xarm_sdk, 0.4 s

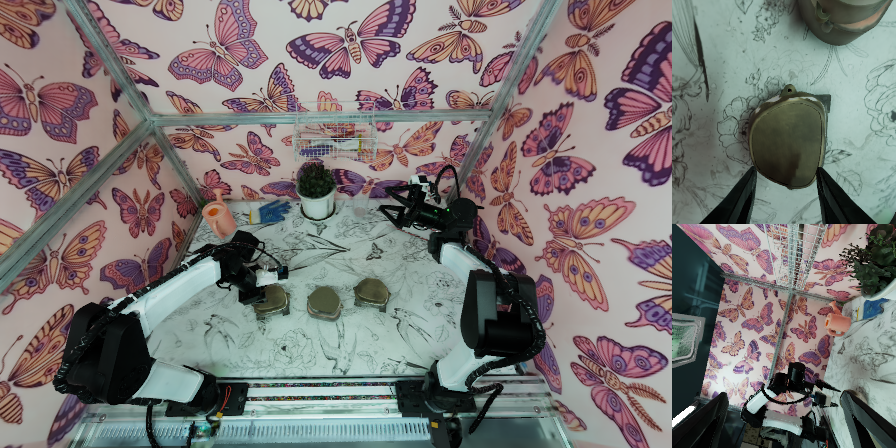R 421 -189 328, 38 92 12, 24 3 -97, 95. L 264 185 83, 5 -23 -97, -97 -23 1, 51. Camera -49 -48 798, 64 0 -77, -1 -100 -1
right.set_servo_cartesian([421.4, -188.8, 327.8, -82.9, -12.0, -24.1])
right.set_gripper_position(850)
left.set_servo_cartesian([263.7, 184.6, 82.7, 179.7, -13.7, -76.4])
left.set_gripper_position(459)

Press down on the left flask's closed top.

right.set_servo_cartesian([421.5, -188.9, 327.6, -82.9, -12.0, -24.1])
left.set_servo_cartesian([263.3, 176.7, 88.7, 180.0, -15.0, -77.9])
left.set_gripper_position(0)
